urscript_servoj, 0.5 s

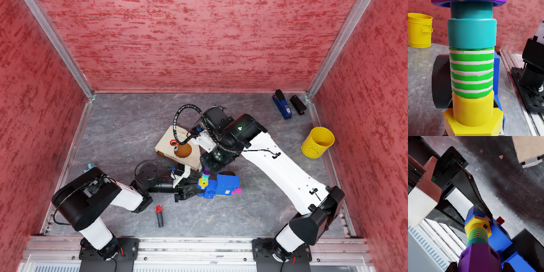R joints 42 94 100 -83 -16 1, 213 -48 248, -2 34 -94, 67 -69 -26, 31. L joints -39 101 22 73 51 -7, 191 -20 139, -1 -100 -7, -98 -1 19, 36. Camera -83 -38 924, 52 1 -85, 1 -100 -1
servoj([0.7370, 1.6348, 1.7534, -1.4455, -0.2824, 0.0256]) # right
rq_move(173) # right
servoj([-0.6732, 1.7557, 0.3797, 1.2793, 0.8893, -0.1186]) # left
rq_move(159) # left

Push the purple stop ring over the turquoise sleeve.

servoj([0.7448, 1.6231, 1.7250, -1.4149, -0.2791, 0.0361]) # right
rq_move(255) # right
rq_move(255) # left
